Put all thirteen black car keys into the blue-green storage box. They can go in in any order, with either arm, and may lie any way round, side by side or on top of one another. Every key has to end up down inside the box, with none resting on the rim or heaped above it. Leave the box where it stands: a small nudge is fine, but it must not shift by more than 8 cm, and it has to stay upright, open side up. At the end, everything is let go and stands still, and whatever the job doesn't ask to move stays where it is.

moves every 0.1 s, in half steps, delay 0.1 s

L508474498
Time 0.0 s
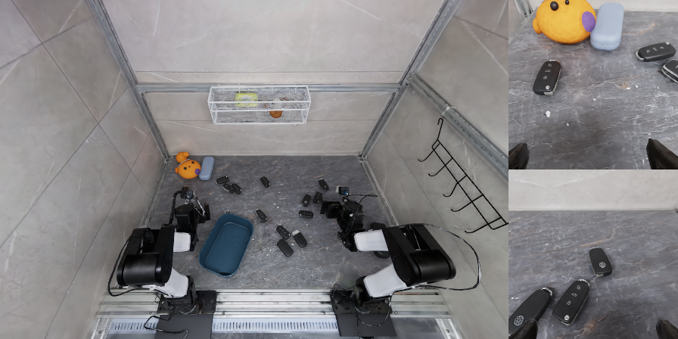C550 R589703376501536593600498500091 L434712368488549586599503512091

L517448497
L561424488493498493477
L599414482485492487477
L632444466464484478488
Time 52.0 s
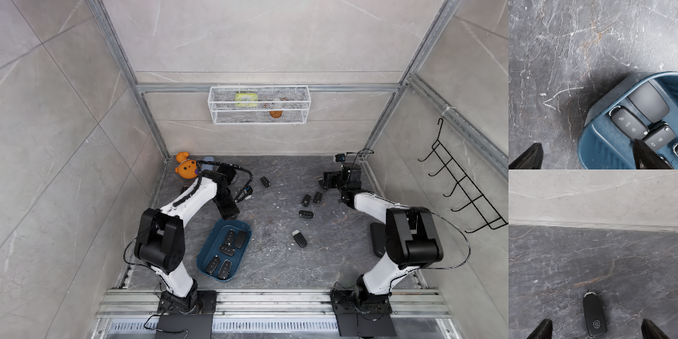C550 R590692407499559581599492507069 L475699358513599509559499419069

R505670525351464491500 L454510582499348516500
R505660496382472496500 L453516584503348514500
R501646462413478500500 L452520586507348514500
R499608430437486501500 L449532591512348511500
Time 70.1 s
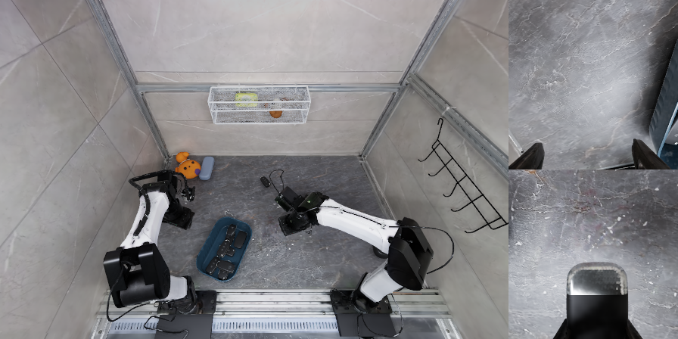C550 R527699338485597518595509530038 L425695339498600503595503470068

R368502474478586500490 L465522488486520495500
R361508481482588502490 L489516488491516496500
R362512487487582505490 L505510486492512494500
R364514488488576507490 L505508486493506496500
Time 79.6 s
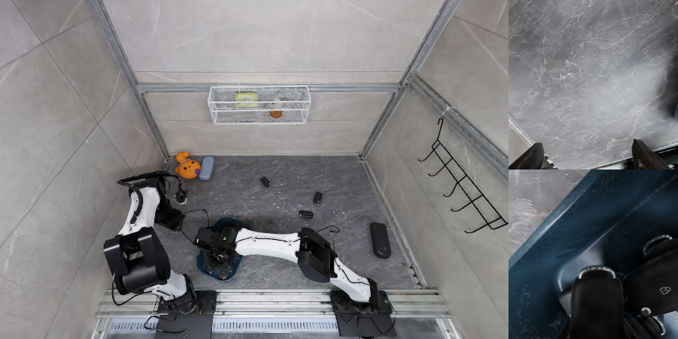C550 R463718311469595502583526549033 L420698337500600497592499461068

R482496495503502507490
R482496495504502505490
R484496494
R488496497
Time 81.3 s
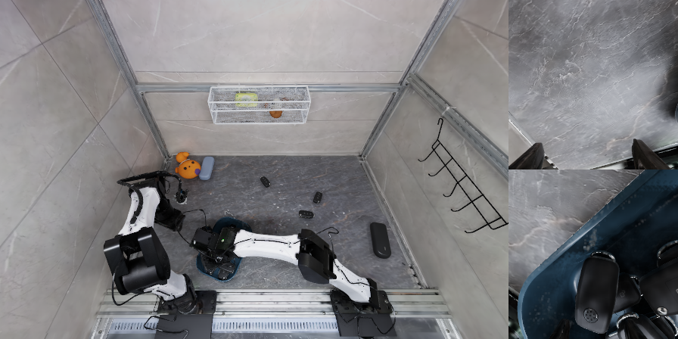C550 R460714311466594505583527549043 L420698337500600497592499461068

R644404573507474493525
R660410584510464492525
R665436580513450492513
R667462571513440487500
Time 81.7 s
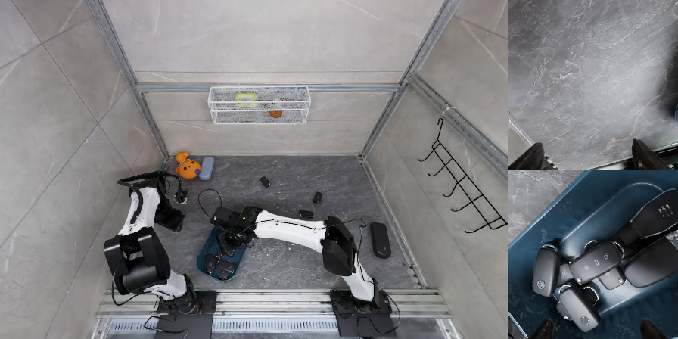C550 R482702326469595507579521558067 L420698337500600497592499461068

R667482564513432485500
R665488563513426485500
R663490562512424486500
R663492559512422486500
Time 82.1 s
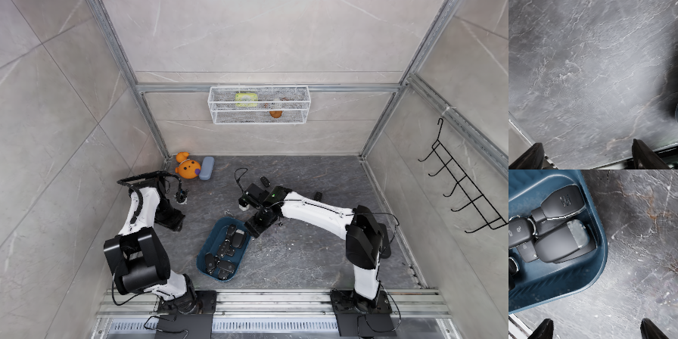C550 R508701342477597506562510578067 L420698337500600497592499461068

R661502555511422488500
R659510554508422488500
R654526551505428489500
R650538550503432492500
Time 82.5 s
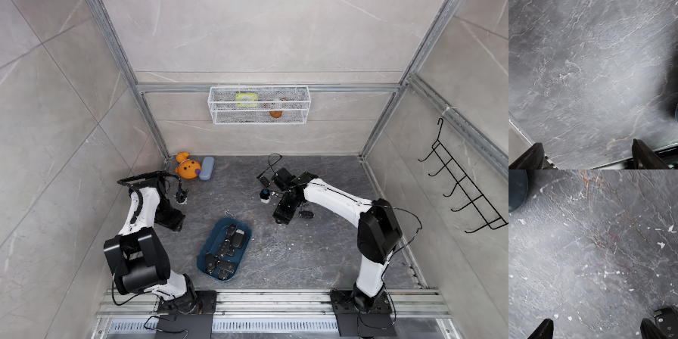C550 R533704357483598506538501592067 L420698337500600497592499461068

R636560541501442496500
R622576541500452500500
R589594529497464501500
R563604518495472504500
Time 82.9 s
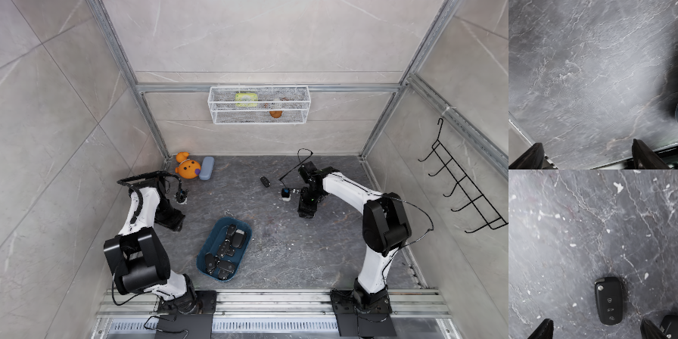C550 R556714367486599505522498598067 L420698337500600497592499461068

R529586503497480505500
R508568496497484508500
R497536491499490509500
R495520487497492508500
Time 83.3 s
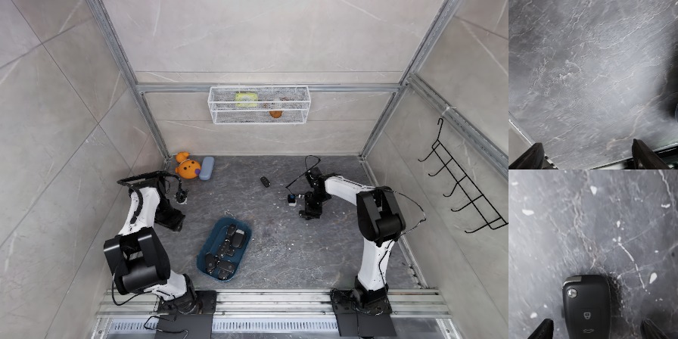C550 R560725369487599504515498599067 L420698337500600497592499461068

R496510481494494508500
R497508476491496506500
R496508473489496505500
R497508472489498505500
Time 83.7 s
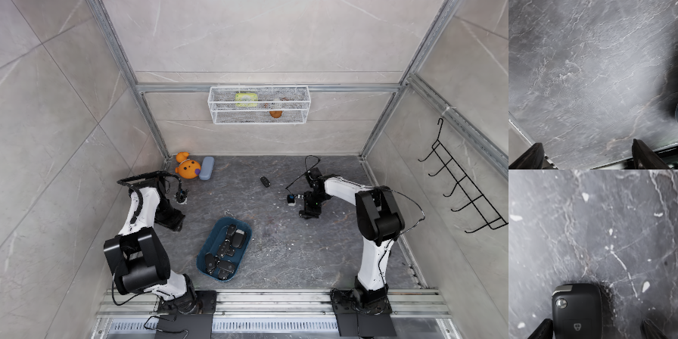C550 R560726370485599506513496599067 L420698337500600497592499461068

R501508474489498505500
R501506481493498503500
R501500488
R502498494
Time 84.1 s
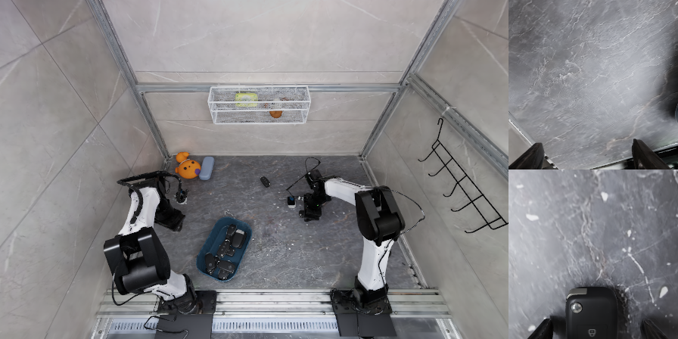C550 R559727368483599503512499599067 L420698337500600497592499461068

R501498496
R501496498
hold
hold
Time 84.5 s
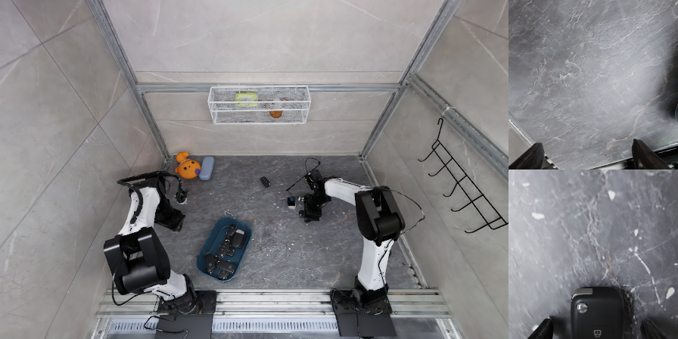C550 R559727367483599502512500599067 L420698337500600497592499461068

hold
hold
R501496503
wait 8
R501498503500500500460
R499498502500500500460
R501498503500500500464
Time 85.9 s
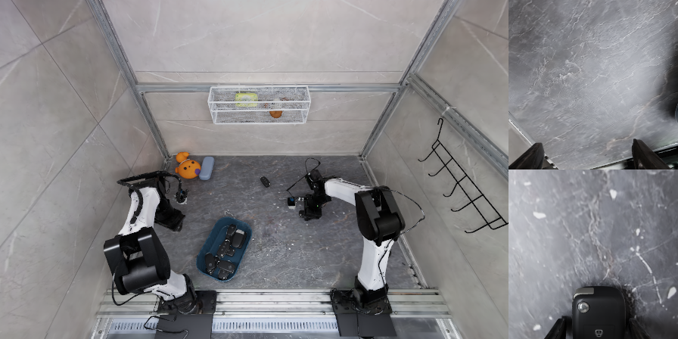C550 R560727367484599501512501599033 L420698337500600497592499461068

R499498504502500501479
R499496504502500501480
R499498504502500501480
R493466500
R484434494
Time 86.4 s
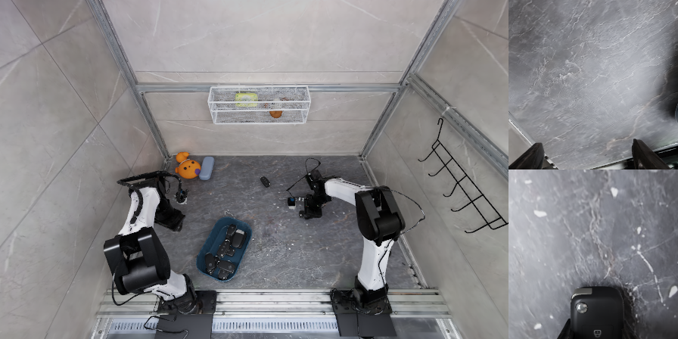C550 R560727366484599501512501599033 L420698337500600497592499461068

R452396475501506498490
R421372456501512498490
R384386425496520495490
R371410406490530493490
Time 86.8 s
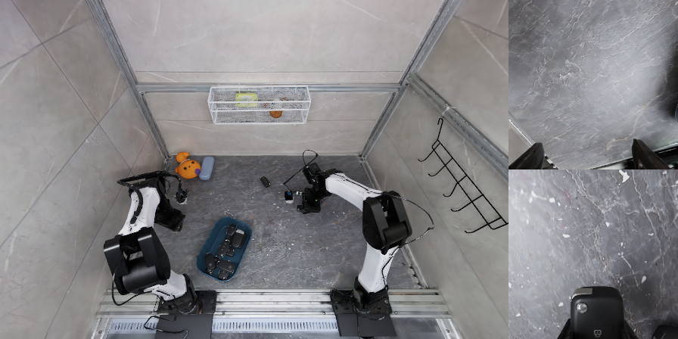C550 R549708364482598506513496599033 L420698337500600497592499461068

R369444394488540489490
R369464397489548488490
R367480401492554487490
R362494407493558488490
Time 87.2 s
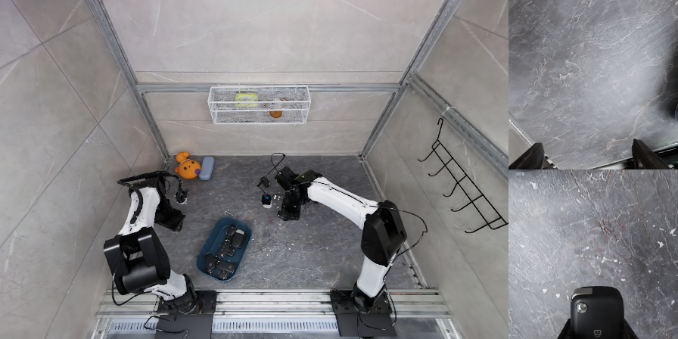C550 R525697346486599505524498597033 L420698337500600497592499461068

R362514412492558487490
R362528412493558486490
R363538413496554488490
R362542414498550492490
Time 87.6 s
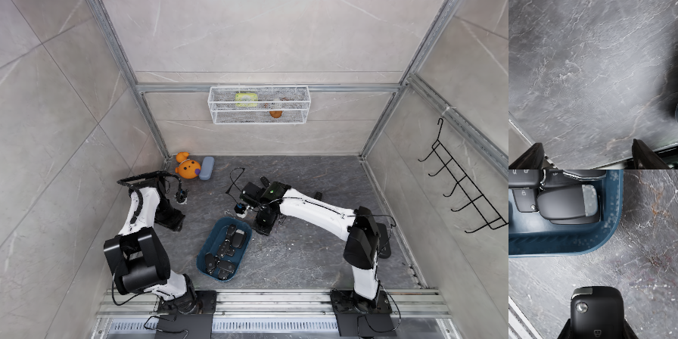C550 R500696331489599505543500590033 L420698337500600497592499461068

R378564423500542493490
R395584434501534496490
R434604458501526491490
R460612480501518488490
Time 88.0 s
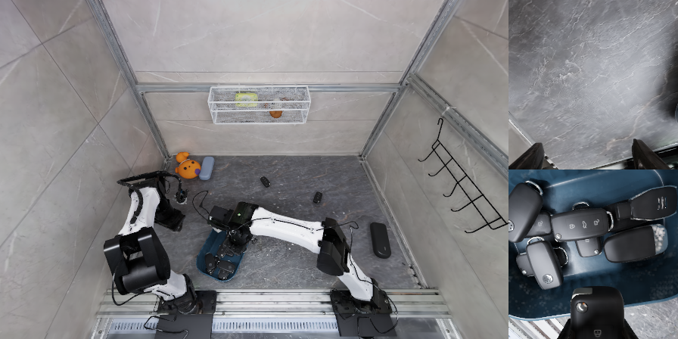C550 R483705318492600505554500584033 L420698337500600498592499461068

R474598499503514492490
R479584505503510495490
R484560506504506498490
R491554503503504495490
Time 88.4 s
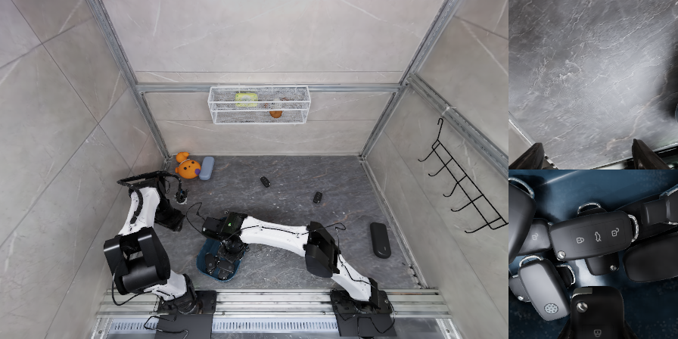C550 R480713318493600505558500581033 L420698337500600498592499461068

R496550502502504494490
R497544501503502495490
R497540501503502495490
R500540500502502494490
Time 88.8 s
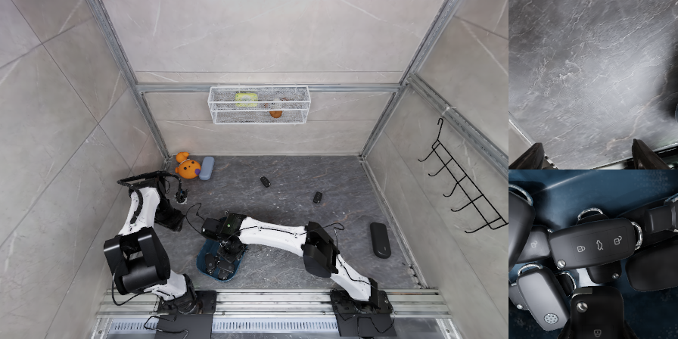C550 R480715318494600506558499581033 L420698337500600498592499461068

R498534499502502494490
R499524497
R499510497
R498498496
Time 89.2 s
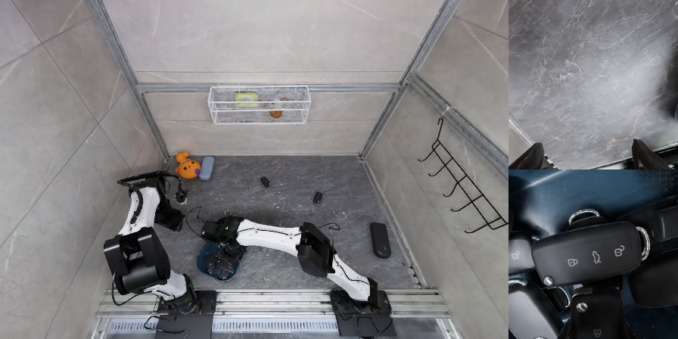C550 R480719318497600506559497581033 L420698337500600498592499461068

R499496497
hold
hold
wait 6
R500496500500500500514
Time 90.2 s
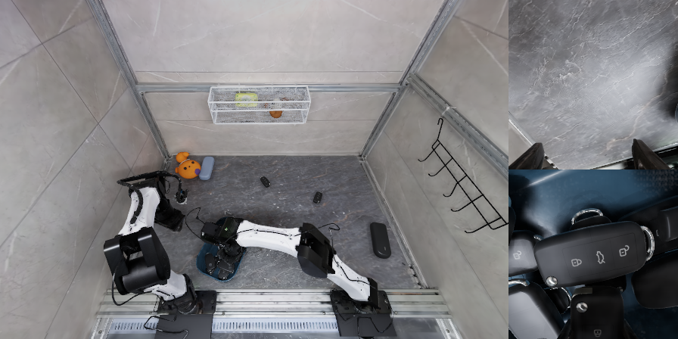C550 R480719318497600506559497581033 L420698337500600498592499461068

R500494500500500500510
R500462500502500504508
R497432501503500509500
R508398510505506513500
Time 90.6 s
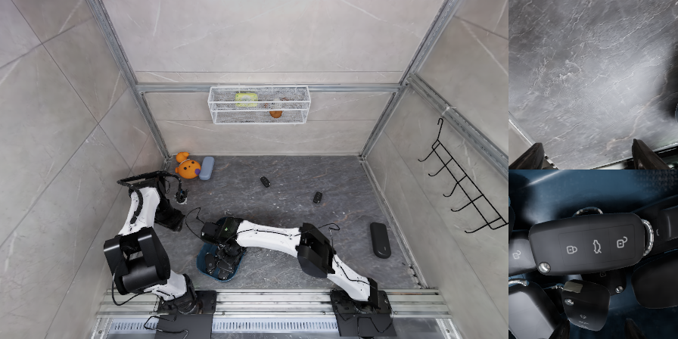C550 R480719318498600506559497581043 L420698337500600498592499461068

R515366520507510519500
R556382552505526513525
R593416580502538504525
R635460608499558494514
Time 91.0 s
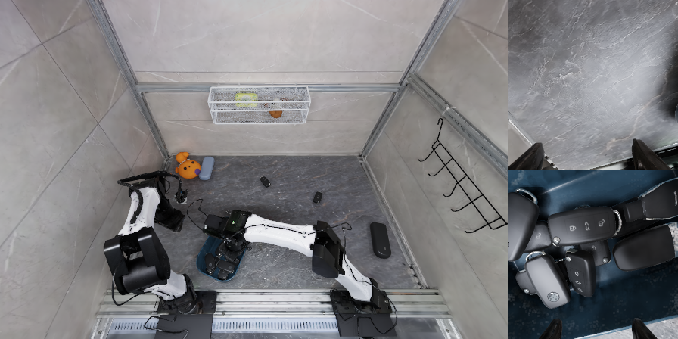C550 R485703322491599509565499576067 L420698337500600498592499461068

R652490617496568488500
R654496611498574492500
R645488607502578497500
R640482607508582503500
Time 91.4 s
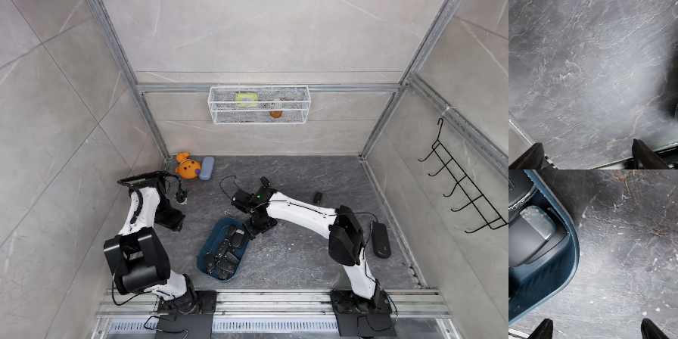C550 R512704340503600506588494547068 L420698337500600498592499461068

R635478611511584505500
R637486612513584506500
R639490613516584506500
R640500611516580506500
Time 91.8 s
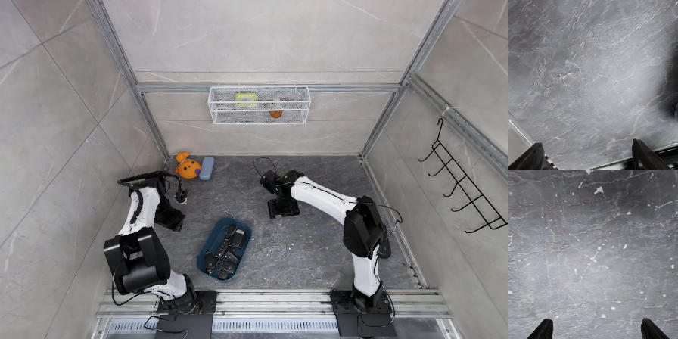C550 R536704357506600508600494504068 L420698337500600498592499461068

R639506613516576506500
R635518611516568506500
R634530612515560503500
R627558605511544502500
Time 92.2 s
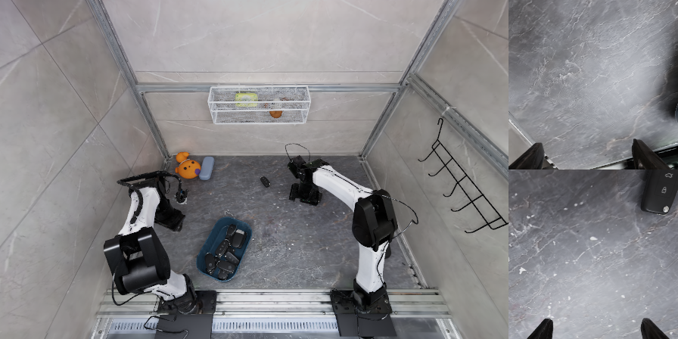C550 R560705373507599512594497465068 L420698337500600498592499461068

R622582602507528500500
R596594586504514501500
R573594574
R540578551506496502500
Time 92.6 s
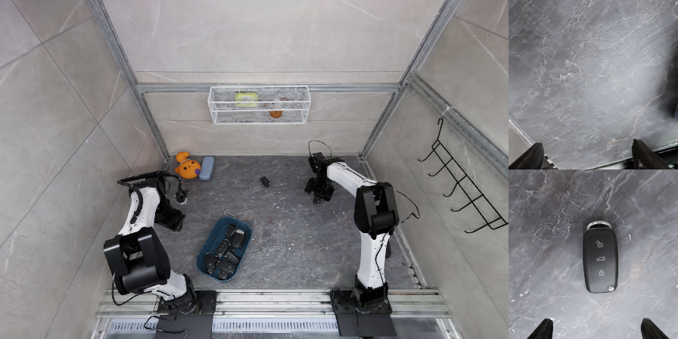C550 R579718385510599511587497450068 L420698337500600498592499461068

R517566536506492502500
R504544522504494501500
R502528516
R502520511
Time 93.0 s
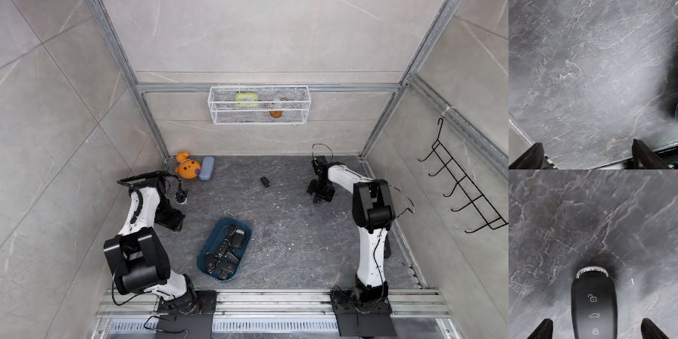C550 R580725388510599513587498452068 L420698337500600498592499461068

R503516507
R504516505
R505516503
R503514502
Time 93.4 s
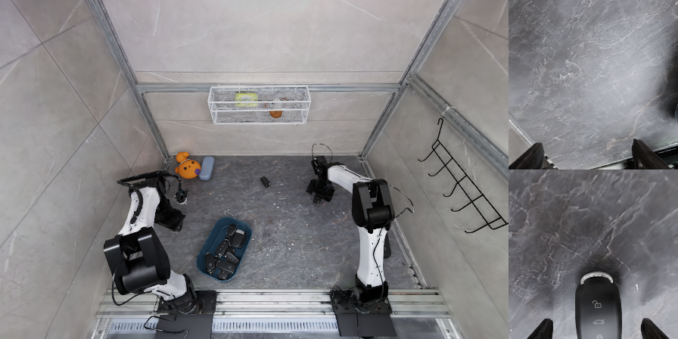C550 R580725389510599514588498452068 L420698337500600498592499461068

R502510501
hold
hold
hold
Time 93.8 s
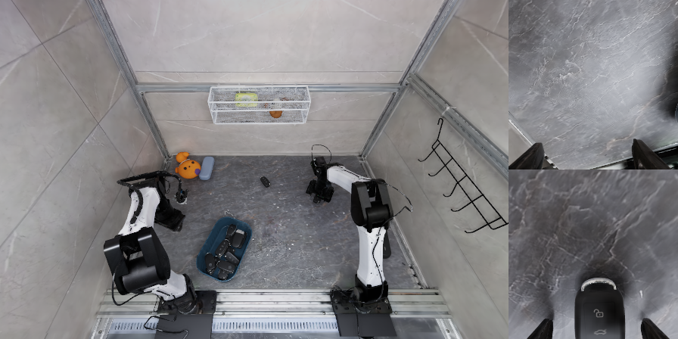C550 R580727389510599514588498453068 L420698337500600498592499461068

hold
hold
R501500498499500502460
R501500498499500502460
R501500498500500500463
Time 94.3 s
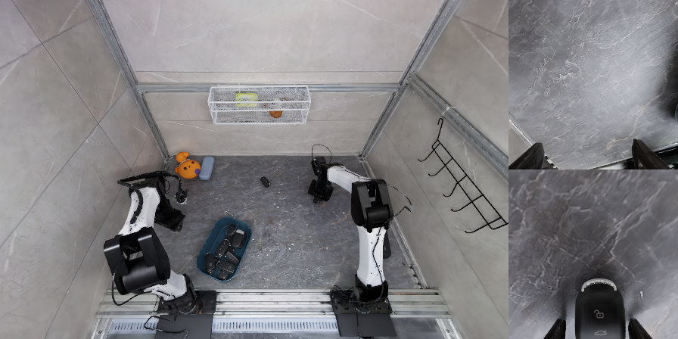C550 R580727389509599514588499453034 L420698337500600498592499461068

R500500500500500500479
R501500498500500500480
R501500498500500500480
hold
R493470496
R485440490
R451400472
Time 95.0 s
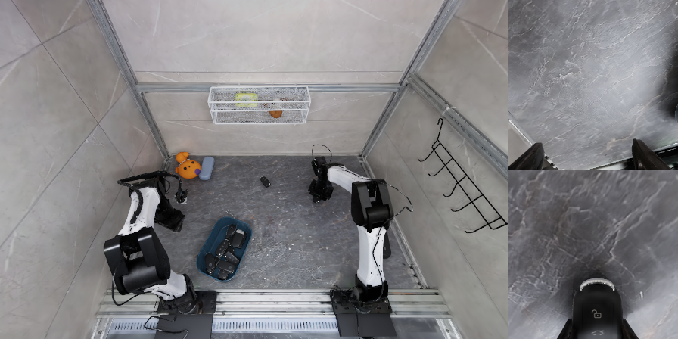C550 R580727389509599512588498453033 L420698337500600498592499461068

R419362460505498503490
R378348444511496505490
R357352433512496508490
R352384419509498508490
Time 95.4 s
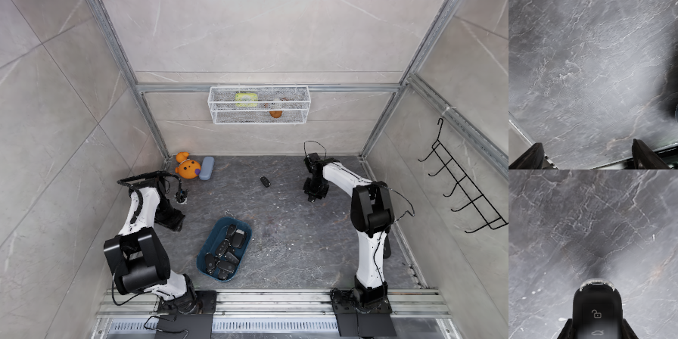C550 R564711382507599514591500458033 L420698337500600498592499461068

R356412413506502509490
R355434407506502509490
R353440410508504510490
R350444415511504512490
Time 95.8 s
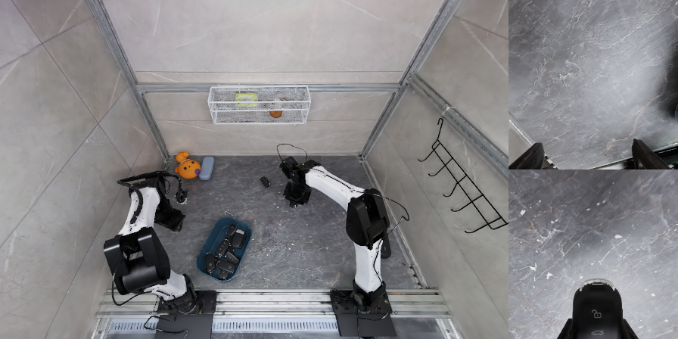C550 R540705367504599513593501463033 L420698337500600498592499461068

R347448419513504513490
R349458420513506513490
R351470421509506511490
R353486420509508508490
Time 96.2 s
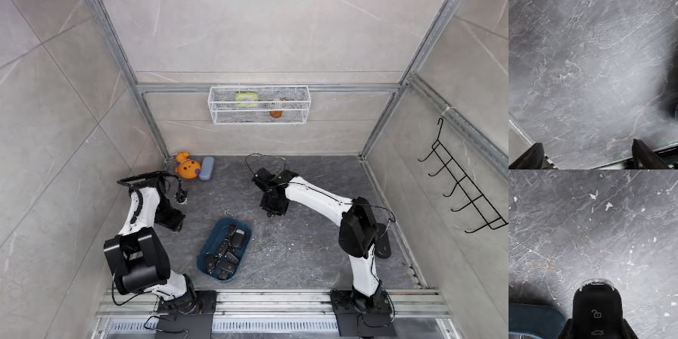C550 R514700353495598518594510468033 L420698337500600498592499461068

R358498421507508507490
R377516429508510506490
R392530439507510504490
R434552465504512501490
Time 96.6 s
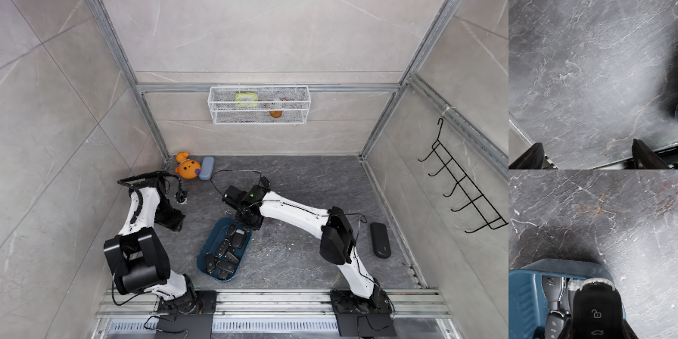C550 R491704339492598519594514470033 L420698337500600498592499461068

R466566487504512498490
R489556502504510498490
R494546508506508499490
R492524509507506500490
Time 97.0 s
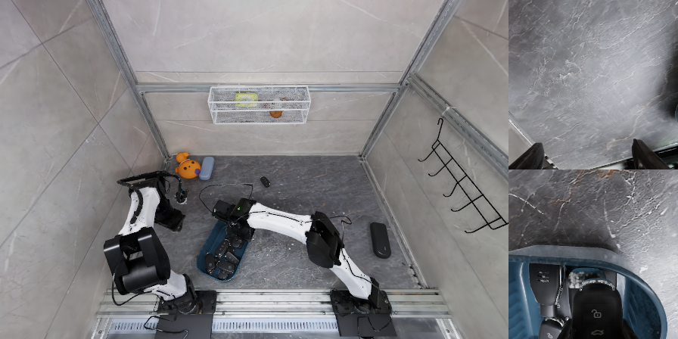C550 R488715336495598517594511467033 L420698337500600498592499461068

R492508509509504501490
R493498507509504501490
R497496508507504500490
R498496506506504499490
